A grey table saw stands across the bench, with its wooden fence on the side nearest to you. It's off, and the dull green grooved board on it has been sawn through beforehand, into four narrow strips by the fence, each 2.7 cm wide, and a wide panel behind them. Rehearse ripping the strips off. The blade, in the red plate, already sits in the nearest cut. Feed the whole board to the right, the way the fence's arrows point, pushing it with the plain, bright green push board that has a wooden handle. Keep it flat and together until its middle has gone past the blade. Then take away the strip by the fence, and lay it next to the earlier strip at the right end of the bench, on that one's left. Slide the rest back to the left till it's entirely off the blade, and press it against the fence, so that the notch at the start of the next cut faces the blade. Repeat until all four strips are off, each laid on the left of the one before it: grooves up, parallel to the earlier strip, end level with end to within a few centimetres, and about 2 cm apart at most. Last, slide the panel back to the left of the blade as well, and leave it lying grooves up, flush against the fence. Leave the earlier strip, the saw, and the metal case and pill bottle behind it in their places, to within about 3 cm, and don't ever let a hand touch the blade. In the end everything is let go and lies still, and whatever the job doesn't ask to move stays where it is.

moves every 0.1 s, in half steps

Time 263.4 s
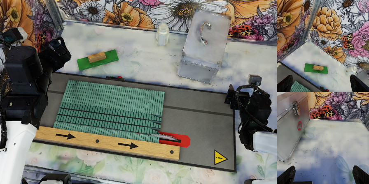C564 R597704351521537590598491481093 L431641355492534594587457524093

R498498478488496502460 L508518513497512507495
R496496456476492502460 L515536528493526516495
R494482434468488504462 L521554539488538524500
R494478422462486505483 L524566542485544529500
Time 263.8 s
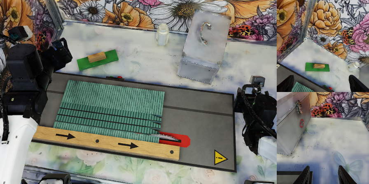C564 R597699345518543588598491485042 L432647359498539592591463517089

R492490412454484506491 L530562541487548531500
R489500406448484507500 L531552539491550530500
R486506401445484508500 L531554537489552530500
R484506397443482508500 L529556535487552531500
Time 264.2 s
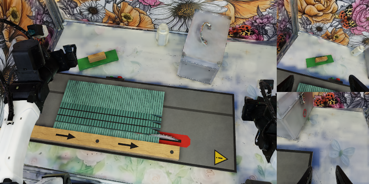C564 R597694333512558580599492491038 L436659365513548587597476499089

R483504393443482508500 L527552536489552530500
R484498391445482508500 L527544536489552530500
R482496389446482508500 L527542536491552528500
R482494389447482510500 L526544534489552528500
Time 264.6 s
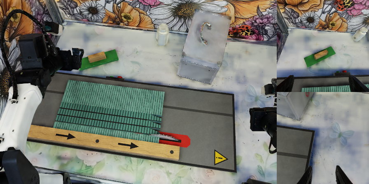C564 R597691320506575565600493499038 L439668371525557578597488478089

R482492389447482510500 L526550532489554528500
R482490389447482510500 L526554530487554529500
R483488407457484510500 L527556528487554527500
R485488426465488508500 L529556525485554527500
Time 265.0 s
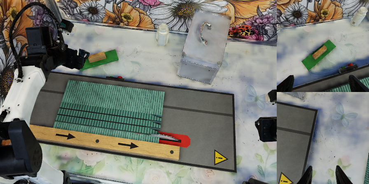C564 R598687308501587549600496505038 L442678378533567567590499456089

R485496450477490508500 L533558523485554527500
R486498468485492507500 L534560522483554528500
R489498482493494505500 L532562519483554528500
R490496490496496503500 L531566517480554526500
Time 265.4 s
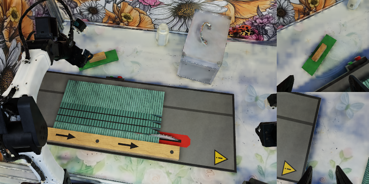C564 R597687303498591542600498507038 L445686385537576554577507437089

R493492493 L527568513478552526500
R493492495 L523570514477550529500
R495492497 L525574514478548526500
R496494499 L523574512478544524500
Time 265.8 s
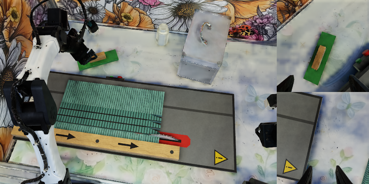C564 R596687302498591541600499508038 L449696392537584540560512421089

R498496498 L514562499481534518500
L507554495484522513500
L504546491485514509500
L506540501489510506500
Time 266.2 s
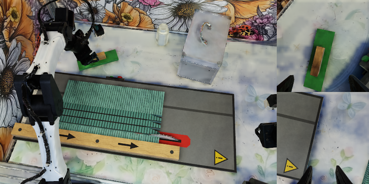C564 R596687302497591542600499508038 L450703394536587533550511414089

L507538505491510504500
L508538501491508504500
L505530495490506502500
L505524495492504501500
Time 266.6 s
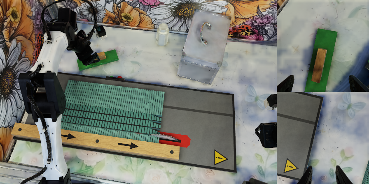C564 R596687302497591542600499508038 L450706396536588531548511413089

L506522499494504501500
L506524501494504501500
L507528505
L507526505496504501500
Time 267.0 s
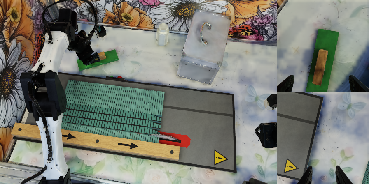C564 R596687302497591542600499508038 L450708397536588531548511413089

L506520499
L506516497
L505514495
L505514493494504501500
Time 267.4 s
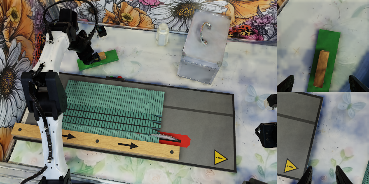C564 R596687302497591542600499508038 L450708398536588532548512413089

L505516493494502501500
L505514493494502501500
L503510493
L501504494
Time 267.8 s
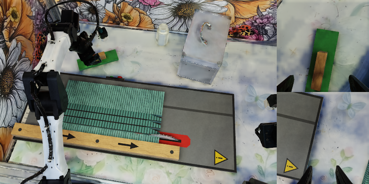C564 R596687302497591542600499508038 L451710397536589529547510412089

hold
hold
hold
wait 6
L501514492493504495494
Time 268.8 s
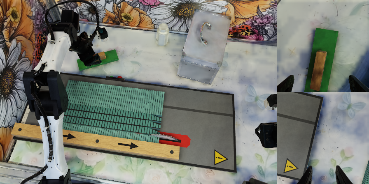C564 R596687302497591542600499508038 L451711397535589529546510412088

L501530484484506491494
L503546485482508489500
L507564484480508489500
L504564489484506491500
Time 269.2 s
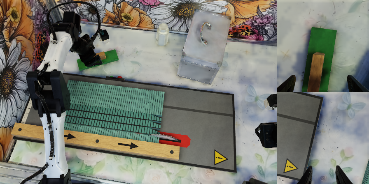C564 R596686302497591542600499508038 L452716397538590523544505410083

L504550497493504493500
L502526502499502492500
L502510502501502494500
L502508500501502494460
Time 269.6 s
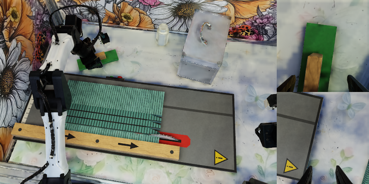C564 R596686302497591542600499508038 L452720397538590521543503410074

L502510498499500494460
L501510496499500492467
L503510493497500492488
L503508491495500495493
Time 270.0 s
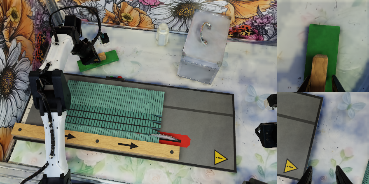C564 R596686302497591542600499508038 L452720398539589522543504410033

L503504491
L503504493
L503504493
L503508493
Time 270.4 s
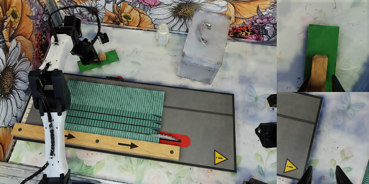C564 R596686302497591542600499508038 L452720397540589522543503410033

L501512496
L501512496498500500467
L501512496498500500467
L501512496498500500481
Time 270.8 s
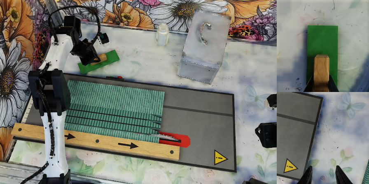C564 R596686302497591542600499508038 L452720397541589521542502409020

L500512498498500502481
L500512498498500502481
L497482492
L491450485503498504490
L494410487509498506490
L494372491516498509490
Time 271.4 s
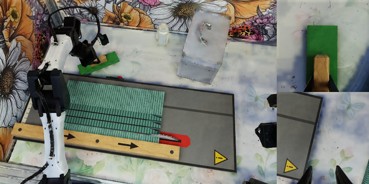C564 R596686302497591542600499508037 L452720394541589518542499409020

L480350500522488508490
L482356511525488506490
L472346511529480503490
L460364495524470500490
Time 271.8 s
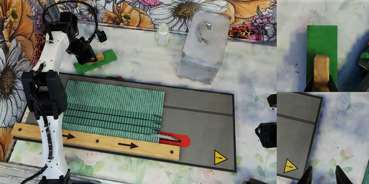C564 R596686302497591542600499508037 L451710391538590522546502411020

L445382475518460497490
L431392456509452496490
L419394433499446496490
L419402444504448497490
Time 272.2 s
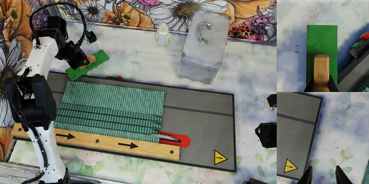C564 R596686302497591542600499508037 L442704382536589527562499421020

L427410454510450500490
L430424452510452500490
L432428463517454503490
L430424474523454504490
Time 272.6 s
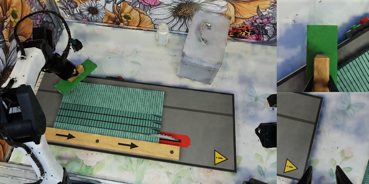C564 R596686302497591542600499508037 L433703368530592526578492437020

L427424479528456507490
L425426481530456507490
L425430479528456509490
L423432479526456510490
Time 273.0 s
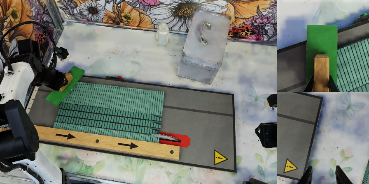C564 R596686302497591542600499508037 L424702357524592531589492455020

L423432479526456510490
L421434480526458511490
L423438481526460511490
L439440499526470511490
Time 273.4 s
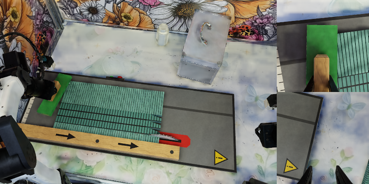C564 R596686302497591542600499508037 L415702348517592535596493473020

L451456511524476512490
L461466519524482512490
L463474519523486512490
L461470519523486514490
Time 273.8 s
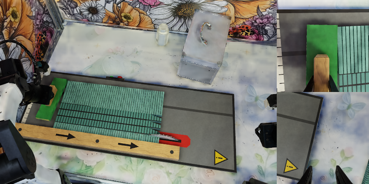C564 R596686302497591542600499508037 L412705345514592536598493480020

L463464523521490515490
L469458530523492514490
L470458534523492514490
L471464534523492512490
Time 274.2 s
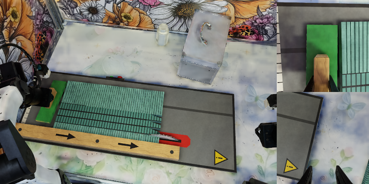C564 R596686302497591542600499508037 L411707344513592536598493481020

L471468534521492513490
L471474532521492513490
L471476532519492513490
L471476532516492511490
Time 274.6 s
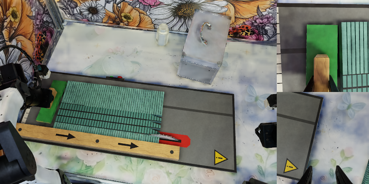C564 R596686302497591542600499508037 L411707344513591538598494481020

L471474532516494511490
L471474532516494511490
L473474531516494511490
L473474531514494512490
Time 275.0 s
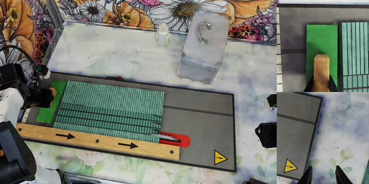C564 R596686302497591542600499508037 L411707344513591539598495481020

L473474529514494512490
L477472529514494510490
L482474524512496508490
L489476518509498504490
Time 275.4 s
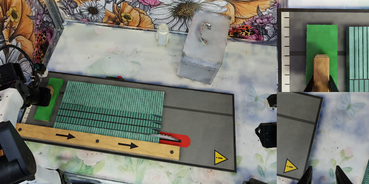C564 R596686302497591542600499508037 L408707346508591542599499483020

L495478515509500503490
L496478513506500501490
L498480511506500501490
L499484506
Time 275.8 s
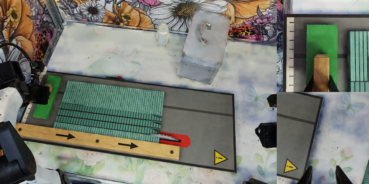C564 R596686302497591542600499508037 L407705348507590544599500484020

L500492502
L502494498
L502496498
L504496499
L504496499
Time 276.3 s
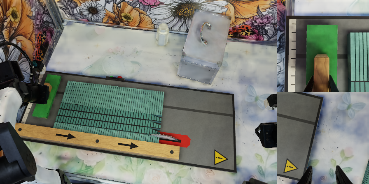C564 R596686302497591542600499508037 L407704348507589545599501484020

L504500499
L504502499
L504502497
L504502497
L504502499
L504502497
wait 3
L508502488502500502490
L515500479505500503490
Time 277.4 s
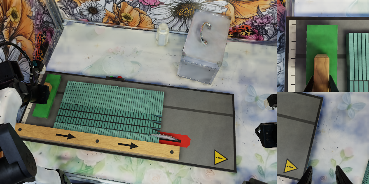C564 R596686302497591542600499508037 L408704347507589546599501484020

L519518468500500500490
L518536462496498499490
L512538476493498497490
L506530487
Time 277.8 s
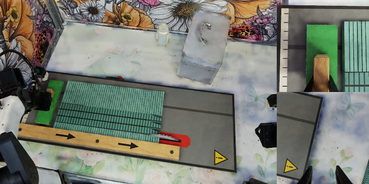C564 R596686302497591542600499508037 L410706342507589544599500484020

L502514498
L500512502
L500512502
L500512500
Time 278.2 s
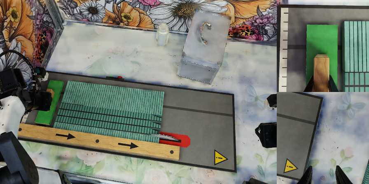C564 R596686302497591542600499508037 L410706342507589545599500485020

L522516496499504494490
L543520492498510488490
L562522485495514483490
L570518481494514479490
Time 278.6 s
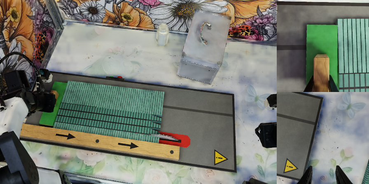C564 R596686302497591542600499508037 L413708342510589544598497483020

L573514479491516473490
L591518475488518466490
L606514477490518467490
L618510477493516473490
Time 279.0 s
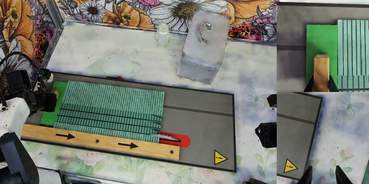C564 R596686302497591542600499508037 L414708342508589545599499484020

L635510472493518473490
L653508468492518467490
L647512468489520459490
L653514460484518454490
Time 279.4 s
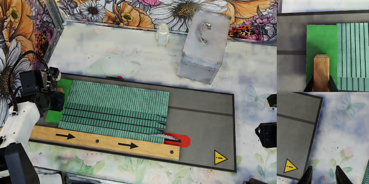C564 R596686302497591542600499508037 L420706344501587549598508484020

L656520452481518453490
L643522450479518453490
L654526444477518449490
L640528444475518450490
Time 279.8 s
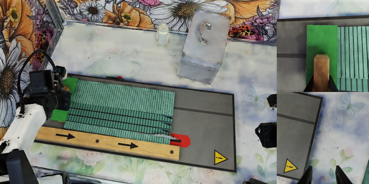C564 R596686302497591542600499508037 L426705344499586552598510484020

L650530441475518450490
L640532440475518450490
L634534441472518448490
L632534442471518442490
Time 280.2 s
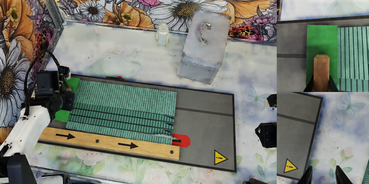C564 R596686302497591542600499508037 L428704344495585553598515485020

L632536442471518438490
L632536442471518438490
L632534442471518438490
L631536440471518438490
L631536440471518438490
L631536440471518438490
L631536440471520438490
L631536440471520438490
L633536439471520438490
L633536439469520439490
L500500500500500500490
hold
L508502499
L508502499
L507506493490506488490
L504510487482510479490
L492512487479508473490
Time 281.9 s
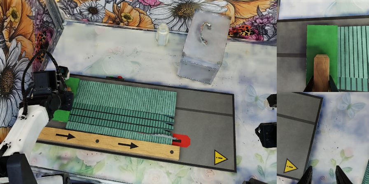C564 R596686302497591542600499508037 L427705343500586551598510485020

L478514490477504472490
L481518485485502482490
L487518484492502491490
L498512488498506498490
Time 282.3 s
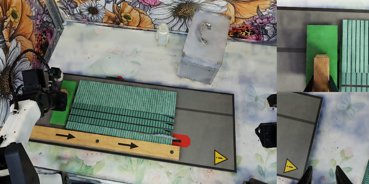C564 R596686302497591542600499508037 L424707342508589545599499486020

L500512490498506500490
L499508494
L497502496
L496502499
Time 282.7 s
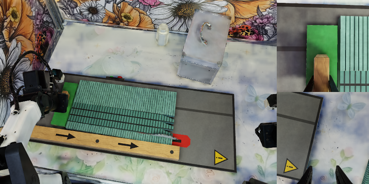C564 R596686302497591542600499508037 L425708341509589544599498484020

L496502499
L516504487495506495490
L538508475489510486490
L554508470488512480490
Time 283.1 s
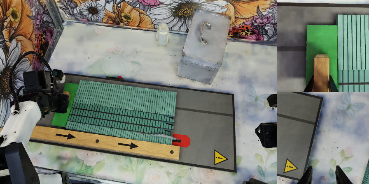C564 R596686302497591542600499508037 L425708340511589543598497483020

L561510465486512476490
L574510458484514470490
L587512454482518467490
L600512447481522461490
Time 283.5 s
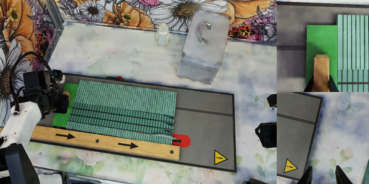C564 R596686302497591542600499508037 L426708340510589544599496484020

L614514443478526457490
L624514443478528455490
L633514439477528453490
L638512443479528453490
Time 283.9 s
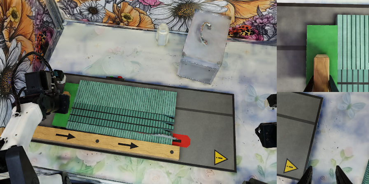C564 R596686302497591542600499508037 L426708340508589545599499484020

L636512443479528451490
L634514443476528447490
L637514447478526447490
L639514447478526447490
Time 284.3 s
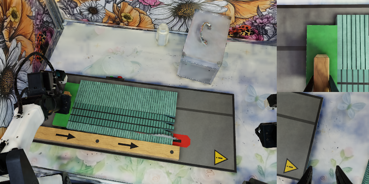C564 R596686302497591542600499508037 L426707340505589546599503483020

L636514445478526447490
L636514445478526443490
L636514445477526441490
L637516447475526441490
L636516445475526441490
L636516445475526441490
L637516447475526441490
L637514447475526441490
L636516445475526441490
L636516445475526441490
L636516445475526441490
L636516445475526441490
L500500500500500500490
hold
L508502497
L509502496
R481504495498486498500 L530504484494504489490
R464508492497474496500 L548504473491508481490
